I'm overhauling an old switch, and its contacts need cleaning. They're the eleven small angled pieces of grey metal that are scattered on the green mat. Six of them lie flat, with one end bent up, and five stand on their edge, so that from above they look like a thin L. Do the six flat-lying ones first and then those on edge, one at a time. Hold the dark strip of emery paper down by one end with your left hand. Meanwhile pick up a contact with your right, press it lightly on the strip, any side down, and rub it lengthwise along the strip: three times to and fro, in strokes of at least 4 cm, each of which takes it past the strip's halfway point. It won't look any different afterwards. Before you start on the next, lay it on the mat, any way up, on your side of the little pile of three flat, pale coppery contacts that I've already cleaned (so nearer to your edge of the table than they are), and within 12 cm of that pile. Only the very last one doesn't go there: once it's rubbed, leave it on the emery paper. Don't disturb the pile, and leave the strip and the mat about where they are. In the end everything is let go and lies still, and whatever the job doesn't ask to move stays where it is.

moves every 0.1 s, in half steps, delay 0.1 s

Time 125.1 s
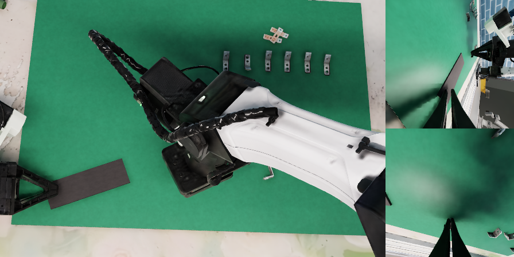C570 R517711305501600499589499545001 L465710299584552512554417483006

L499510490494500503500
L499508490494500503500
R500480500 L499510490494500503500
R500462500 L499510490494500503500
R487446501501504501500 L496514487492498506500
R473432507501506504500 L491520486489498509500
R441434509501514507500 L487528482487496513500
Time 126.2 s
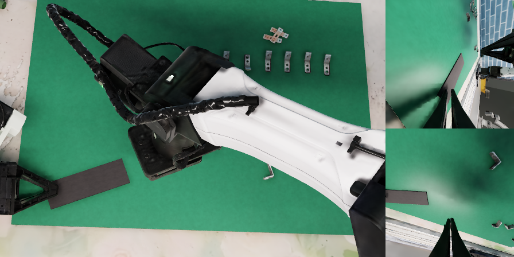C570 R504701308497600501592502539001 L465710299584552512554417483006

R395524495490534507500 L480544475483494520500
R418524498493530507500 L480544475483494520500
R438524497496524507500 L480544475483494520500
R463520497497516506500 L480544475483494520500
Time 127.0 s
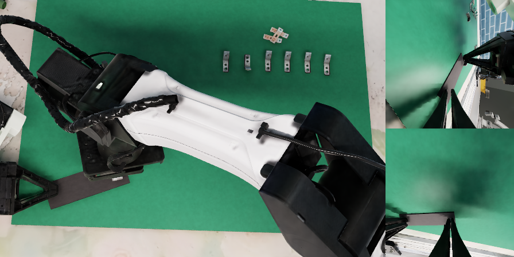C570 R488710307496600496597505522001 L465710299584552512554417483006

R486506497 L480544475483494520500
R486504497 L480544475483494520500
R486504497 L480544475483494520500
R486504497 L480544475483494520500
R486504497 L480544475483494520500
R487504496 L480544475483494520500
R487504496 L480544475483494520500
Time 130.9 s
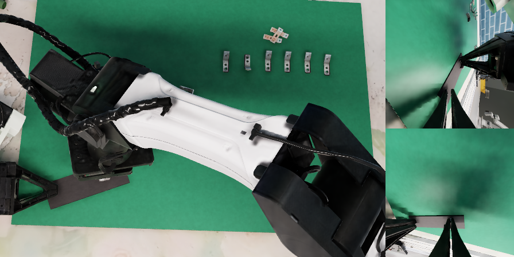C570 R482711307491600496597509521001 L464710299585552512553417483006

R418506455 L480544475483494520500
R445506465497504494500 L480544475483494520500
R482508482496506493500 L480544475483494520500
R491508489496506496500 L480544475485494521500
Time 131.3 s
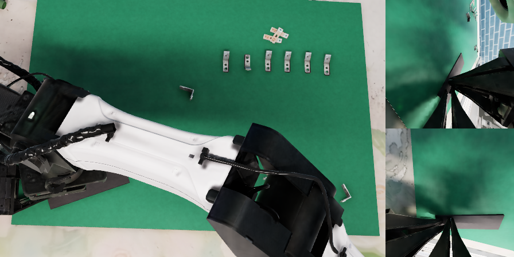C570 R469711301493600498597507523001 L464710299585552512553417483006

R535508507 L480544475485494521500
R579508525 L480544475483494520500
R610508536 L480544475483494520500
R633508545496500493500 L480544475483494520500
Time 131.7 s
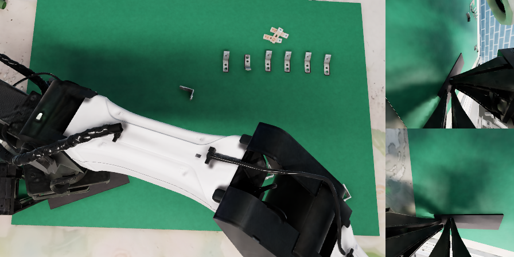C570 R472711302490599498597511522001 L464710299584552512554417483006

R612506543499500490500 L480544475483494520500
R589506532500498489500 L480544475483494520500
R550506513501496490500 L480544475483494520500
R525506500501496490500 L480544475483494520500
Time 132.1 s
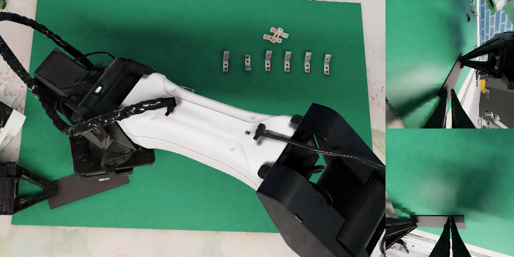C570 R484711307488599496597513520001 L464710299585552512553417483006

R523506500501498487500 L480544475485494521500
R524506501501500487500 L480544475485494521500
R525506503500500489500 L480544475483494520500
R523506503501500490500 L480544475483494520500
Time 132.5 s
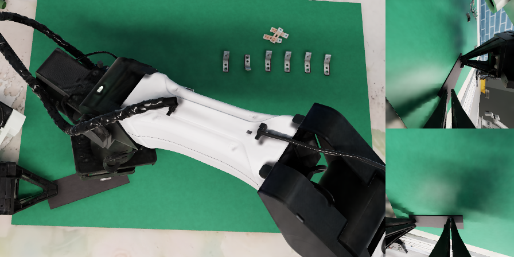C570 R484711307489599496597512521001 L464710299584552512554417483006

R523506503501500490500 L480544475483494520500
R523506503501500490500 L480544475483494520500
R523506503501500490500 L480544475483494520500
R524506504501500490500 L480544475483494520500
R521506501500500492500 L480544475483494520500
R521506501500500492500 L480544475483494520500
R514480500500500492500 L480544475483494520500
R507456501500500492500 L480544475485494521500
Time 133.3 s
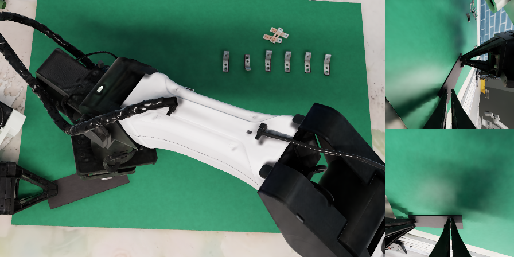C570 R485711307489599496597511521001 L464710299584552512553417483006

R516438507500502492500 L483538477485494518500
R518428515 L486532480487496516500
R550442529500506494500 L490526484490496513500
R575450544501508493500 L494518489492498509500
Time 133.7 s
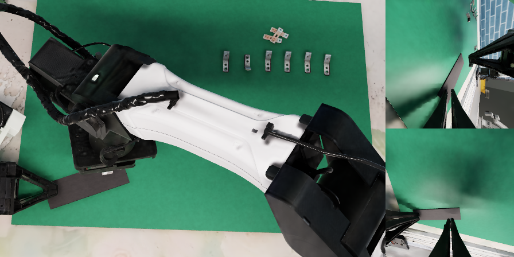C570 R486705308493600495598508521001 L464710299584552512554417483006

R606454572504514496500 L497514489494498506500
R626456589507514499500 L499508490494500503500
R640462591508514497500 L499508490494500503500
R642468593508512497500 L499508490494500503500
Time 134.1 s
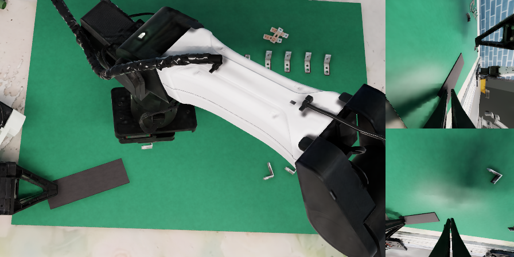C570 R502704319497600495599504511001 L464710299584552512554417483006

R639474587507510496500 L499508490494500503500
R636474584507508496500 L499508490494500503500
R619484573507506496500 L499508490494500503500
R604494563507504496500 L499510490494500503500
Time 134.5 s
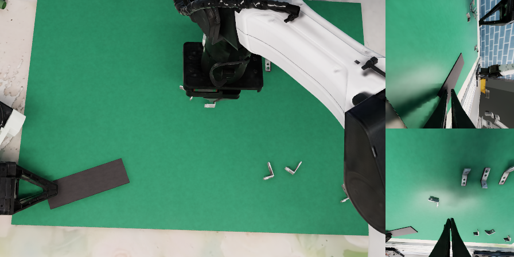C570 R524703334499600496600501500001 L464710299584552512554417483006

R569506544506500497500 L499508490494500503500
R545518531504498499500 L499508490494500503500
R521526518504496499500 L499508490494500503500
R511530508 L499510490494500503500
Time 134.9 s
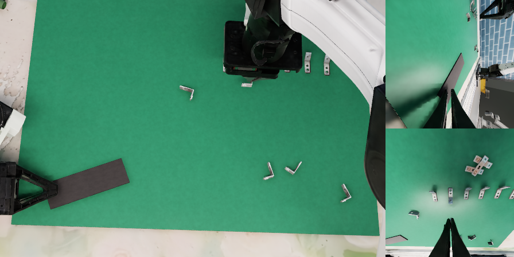C570 R536704341500600498600499496001 L464710299584552512554417483006

R507526504 L499510490494500503500
R506520506 L499508490494500503500
R506514508 L499508490494500503500
R504512507 L499508490494500503500
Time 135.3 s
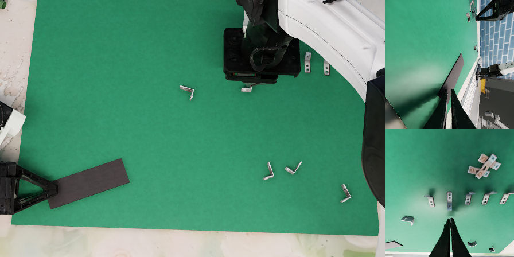C570 R536708341501600498600499498001 L464710299584552512554417483006

R506510506 L499508490494500503500
R507510504 L499510490494500503500
R507508501 L499508490494500503500
R507506501 L499508490494500503500
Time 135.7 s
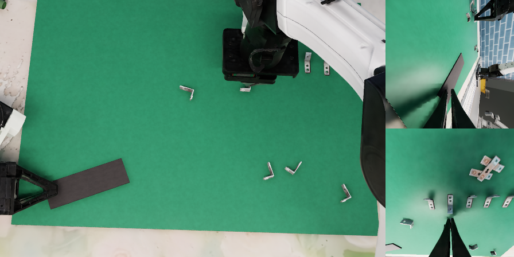C570 R536710342501600499600499498001 L464710299584552512554417483006

R507504501 L499508490494500503500
R508502503 L499510490494500503500
R507502501 L499508490494500503500
R507502501 L499508490494500503500
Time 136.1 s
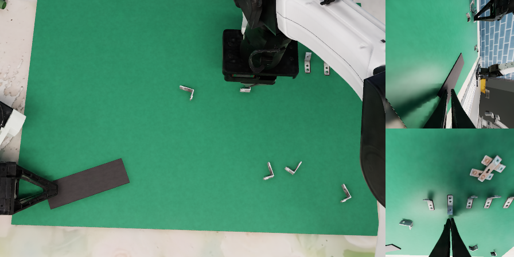C570 R536710342501600499600499498001 L464710299584552512554417483006

R507502501 L499510490494500503500
R504500501 L499510490494500503500
L499508490494500503500
L499510490494500503500
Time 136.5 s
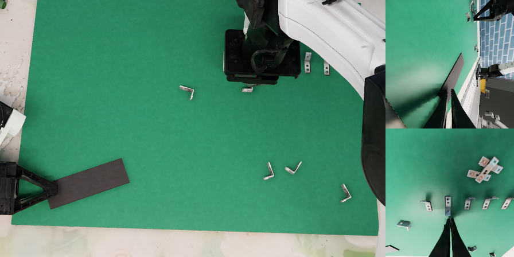C570 R537710342501600499600499498001 L465710299584552512554417483006

L499510490494500503500
R500498500499500501514 L499508490494500503500
R500498500500500500514 L499508490494500503500
R500482500500500500510 L499508490494500503500
R500466500 L499510490494500503500
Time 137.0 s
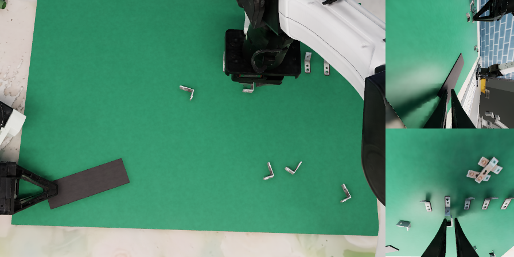C570 R537710342501600499600499498014 L465710299584552512554417483006

R493448499499490501500 L499510490494500503500
R484434501501482501500 L499508490494500503500
R466436500503458503500 L499508490494500503500
R452444492501436501500 L499508490494500503500
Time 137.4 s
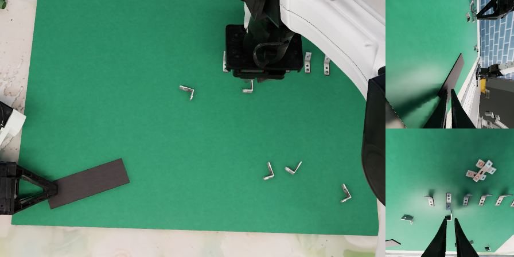C570 R537706342501600498600499503014 L465710299584552512554417483006

R431464485501408501510 L499508490494500503500
R416482482501390501510 L499510490494500503500
R412498483499378501505 L499508490494500503500
R414506485497374500500 L499508490494500503500
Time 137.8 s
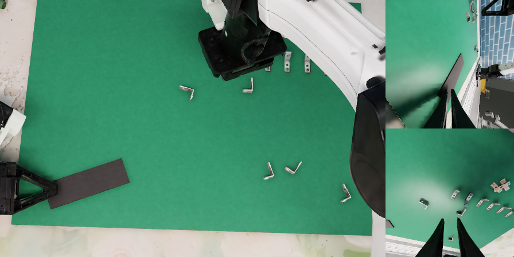C570 R527702341501600500590499544023 L465710299584552512554417483006

R421506486499382499500 L499510490494500503500
R429502486500392500500 L499508490494500503500
R446498489500416500500 L499508490494500503500
R462498493500438500500 L499510490494500503500
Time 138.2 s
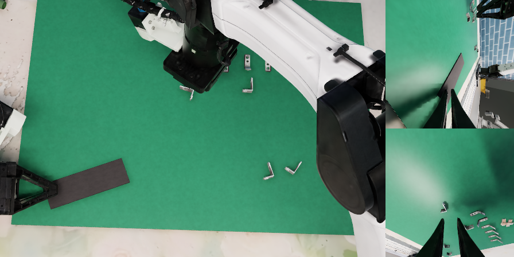C570 R515705339501600500553499585023 L465710299584552512554417483006

R479496496500462500500 L499510490494500503500
R487494496499478501500 L499510490494500503500
R487492496499488501500 L499510490494500503500
R487492496499492501500 L499508490494500503500
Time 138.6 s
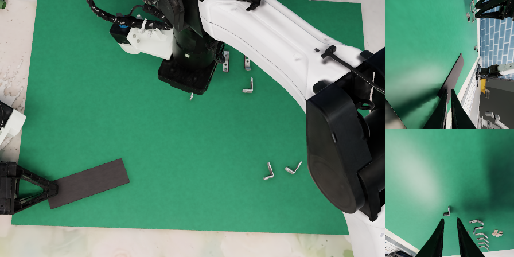C570 R513705339501600500536500593023 L465710299584552512554417483006

R487490496 L499508490494500503500
R489492494 L499510490493500504500
R490492493 L499510490494500503500
R493496493 L499508490494500503500
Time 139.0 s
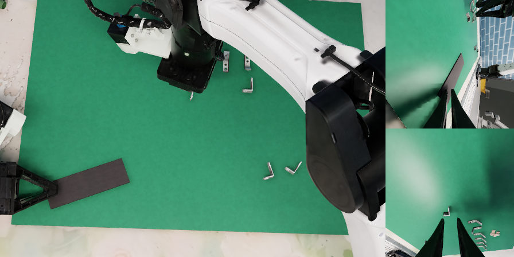C570 R512705339501600500534499594023 L465710299584552512554417483006

R496498496 L499510490494500503500
L499510490493500504500
L499508490494500503500
L499510490494500503500
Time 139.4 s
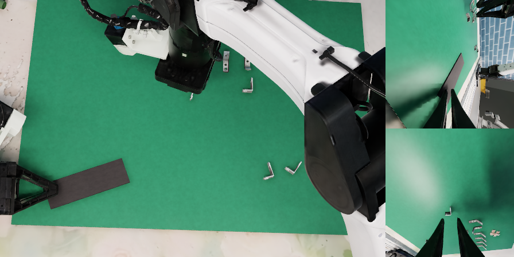C570 R512704339501600500533500594023 L465710299584552512554417483006

L499508490494500503500
R499508501500494500500 L499510490493500504500
R499518501500488500500 L499510490493500504500
R499522501500488500500 L499508490494500503500
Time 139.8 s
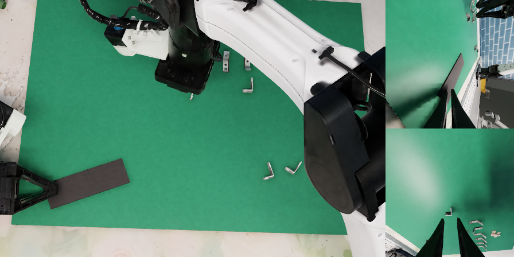C570 R511704339501600499532500595023 L465710299584552512554417483006

R499526501500492500500 L499508490494500503500
R500524500 L499510490493500504500
R501524499 L499510490493500504500
R503522497 L499508490494500503500
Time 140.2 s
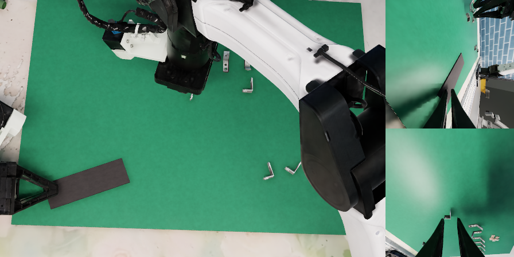C570 R511706339501600499528500596023 L465710299584552512554417483006

R503520497 L499508490494500503500
R503520497 L499510490493500504500
R503520497 L499510490493500504500
R503522497 L499508490494500503500
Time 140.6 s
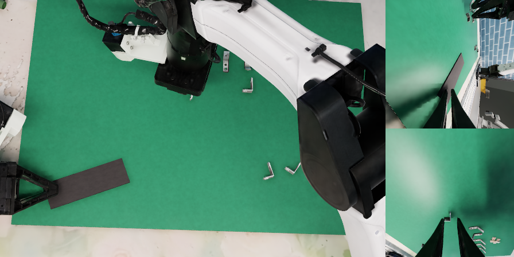C570 R511708339500600500528500596023 L465710299584552512554417483006

R504524496 L499508490494500503500
R504522496 L499510490493500504500
R504522496 L499510490493500504500
R503518497 L499510490493500504500
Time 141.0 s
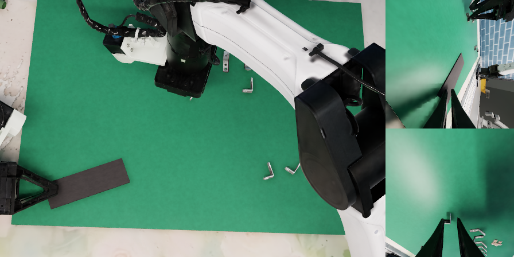C570 R511709339501600499528500596023 L465710299584552512554417483006

R503516497 L499510490493500504500
R503514497 L499508490494500503500
R503514497 L499508490494500503500
R504514496 L499508490494500503500
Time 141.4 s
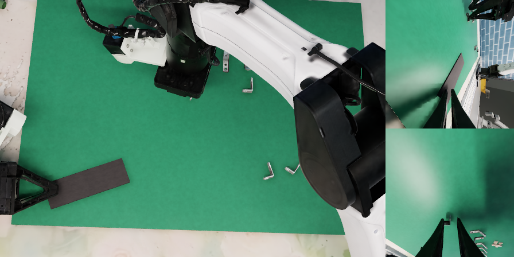C570 R511710339500600500528500596023 L465710299584552512554417483006

R503510497 L499510490493500504500
R501506499 L499510490493500504500
L499508490494500503500
L499508490494500503500
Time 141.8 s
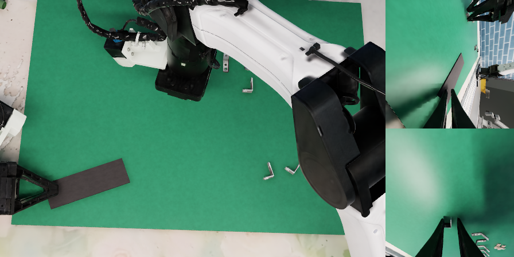C570 R511711339501600499528501596023 L465710299584552512554417483006

L497510489493500504500
L497510489493500504500
R501500499500500500477 L499508490494500503500
R501500499500500500477 L499508490494500503500
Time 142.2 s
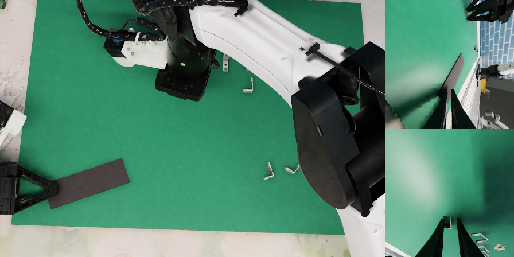C570 R511711339501600499528501596016 L465710299584552512554417482006

R501498499500500500493 L497510489493500504500
L499508490494500503500
L497510489493500504500
L497510489493500504500
R500480500 L499510490493500504500
R500462500 L499508490494500503500
R494446492500508500500 L496514487492498506500
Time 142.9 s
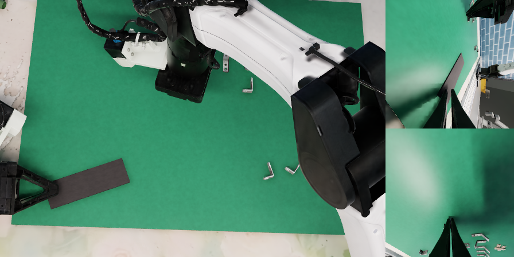C570 R511711339501600499528501596001 L465710299584552512554417482006

R486430486501516501500 L493520484489496509500
R466430466501536504500 L487528482487496513500
R452432446501556504500 L483536477485494516500
R432442424501580507500 L480540475482494518500
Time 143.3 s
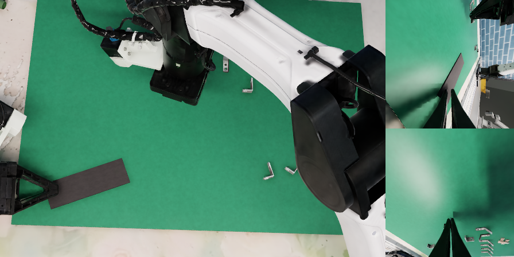C570 R509708335503600496535502594001 L465710299584552512554417482006

R422452411501598510500 L479546470480492520500
R419464403499612510500 L479544473480492520500
R419474406499620510500 L479544473483494520500
R422484423500616511500 L479544473482494521500
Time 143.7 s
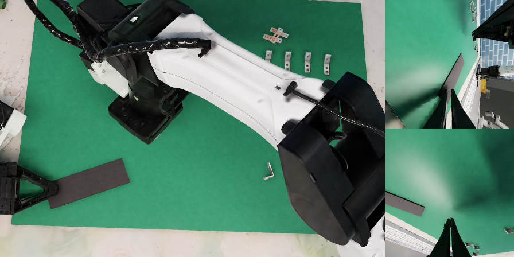C570 R498706319502600494569503573001 L465710299584552512554418482006

R428492434503608511500 L479544473482494521500
R442496459504586513500 L479544473483494520500
R452500478507568513500 L479544473483494520500
R467496499507546513500 L479544473482494521500
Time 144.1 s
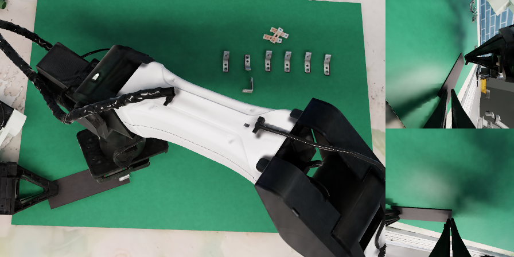C570 R490710306500600492593503536001 L465710299584552512554418482006

R476494510509530511500 L480544475483494520500
R480500509507516510500 L480544475483494520500
R480504509507510510500 L479544473483494520500
R482504510506506508500 L479544473483494520500
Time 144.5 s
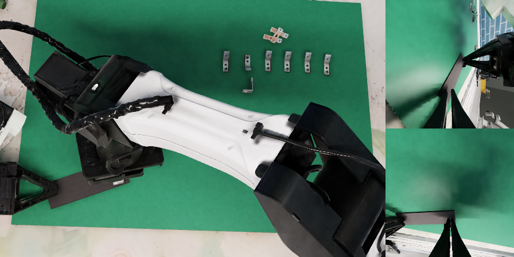C570 R489711306498600494597504523001 L465710299584552512554418482006

R482504510506506508500 L480544475483494520500
R482504510506504508500 L479544473483494520500
R482504510506504508500 L480544475483494520500
R482504510506504508500 L480544475483494520500
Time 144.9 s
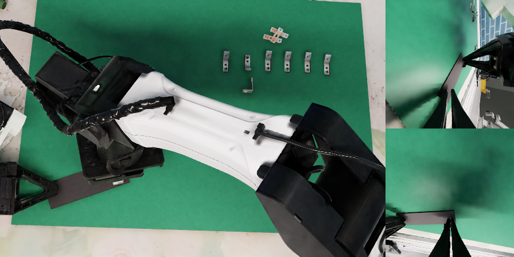C570 R489711306497600494597504523001 L465710299584552512554418482006

R482504510504504507500 L480544475483494520500
R482504510504504507500 L479544473483494520500
R480504509504504507500 L480544475483494520500
R450504496504504507500 L480544475483494520500
R421504483504504507500 L480544475483494520500
R391502474504504507500 L480544475483494520500
R380502465504504507500 L480544475483494520500
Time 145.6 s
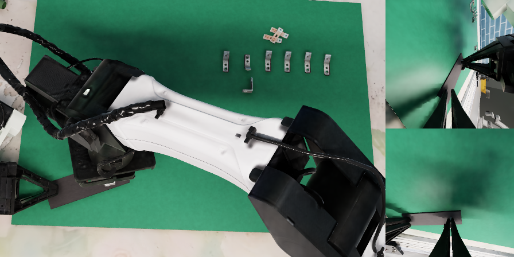C570 R483711304496600495597505523001 L465710299584552512554418482006

R411502471501506507500 L479544473483494520500
R441504480500506506500 L479544473483494520500
R470504493497508503500 L480544475483494520500
R480504500497506503500 L480544475483494520500
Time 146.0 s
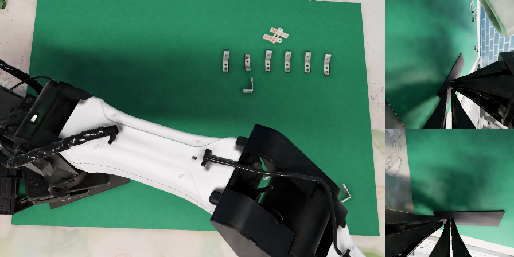C570 R470711300493600496597508524001 L465710299584552512554418482006

R528504517500506500500 L480544475483494520500
R577504536501504499500 L480544475483494520500
R609506546 L480544475483494520500
R632504557501504493500 L480544475483494520500
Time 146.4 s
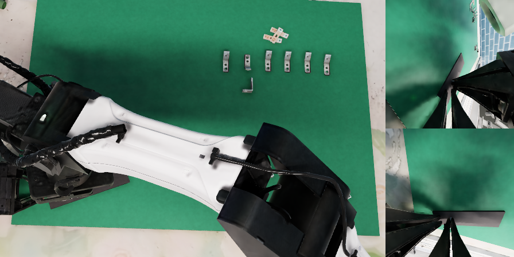C570 R473711300490599495597511523001 L465710299584552512554418483006

R605504553504502493500 L480544475483494520500
R578504541506500491500 L480544475482494521500
R509504511506498491500 L480544475483494520500
R458504489506500491500 L480544475483494520500
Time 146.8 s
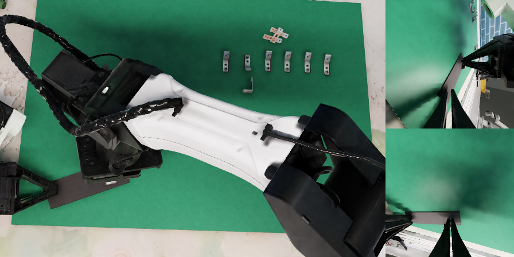C570 R486711306489599493597512521001 L465710299584552512554417483006

R419502476507502490500 L480544475483494520500
R388502462506502494500 L480544475483494520500
R402504465 L480544475483494520500
R432504475501506499500 L480544475483494520500
